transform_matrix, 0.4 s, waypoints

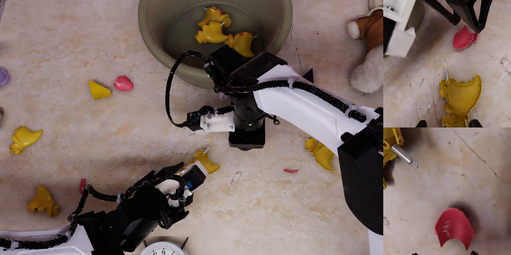R 309 -74 50, -1 -2 -100, 100 -4 -1, 43. L 221 49 70, 72 -49 -50, -68 -64 -36, 36. Camera -7 -1 850, 39 4 -92, 2 -100 -4
right matrix: 0.043 0.999 -0.008 0.309 0.999 -0.043 -0.017 -0.074 -0.017 -0.007 -1.000 0.050; gripper: 0.043
left matrix: 0.144 -0.681 0.718 0.221 -0.594 -0.640 -0.488 0.049 0.792 -0.356 -0.497 0.070; gripper: 0.036

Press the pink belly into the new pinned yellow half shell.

right gripper: 0.044
left matrix: 0.156 -0.677 0.719 0.223 -0.620 -0.634 -0.463 0.056 0.769 -0.374 -0.519 0.052; gripper: 0.035
